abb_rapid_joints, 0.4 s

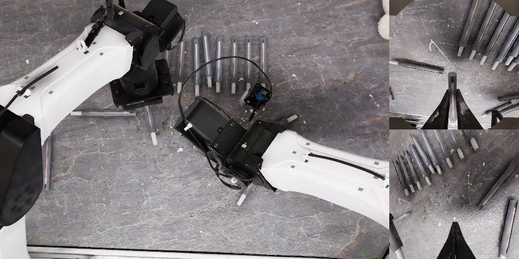R joints 53 99 57 -28 18 81, 261 -40 58, 45 8 -89, -45 -84 -30, 0. L joints -32 117 91 -63 -2 -45, 334 98 76, 3 1 -100, 22 -98 0, 13. Camera 6 13 838, 33 -1 -94, -2 -100 0
T_ROB_R: MoveAbsJ [53.5,99.3,57.4,-27.6,17.9,81.4], vmax, fine, tool0;
T_ROB_R: g_MoveTo 0.0;
T_ROB_L: MoveAbsJ [-32.3,117.1,90.9,-63.2,-1.8,-45.0], vmax, fine, tool0;
T_ROB_L: g_MoveTo 12.9;

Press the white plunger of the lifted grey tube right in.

T_ROB_R: MoveAbsJ [57.6,105.0,63.2,-22.6,26.1,92.7], vmax, fine, tool0;
T_ROB_L: MoveAbsJ [-33.3,121.7,98.3,-67.4,-5.6,-88.2], vmax, fine, tool0;
T_ROB_L: g_MoveTo 0.0;
